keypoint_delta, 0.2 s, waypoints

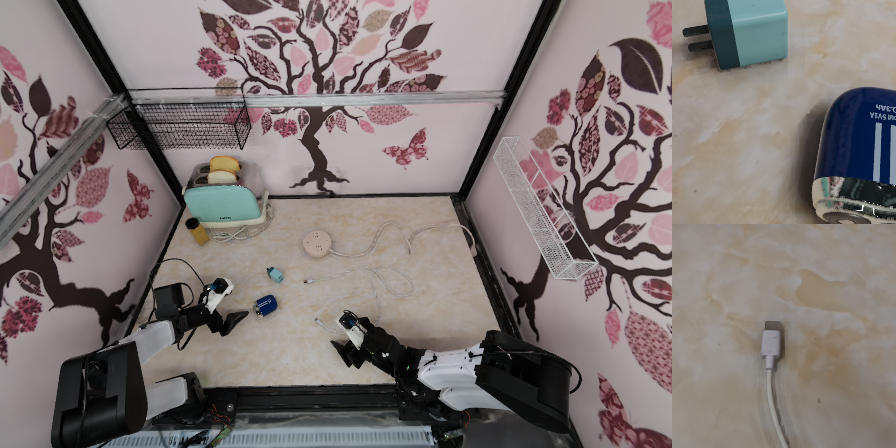R 11 824 291, -66 50 56, 64 -2 77, 70. L -309 814 378, 62 54 57, 67 2 -74, 90. Camera 869, -1 77 64, 100 1 0

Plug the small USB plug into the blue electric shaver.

R489496498501496504496497497 L502498495507495477523500490
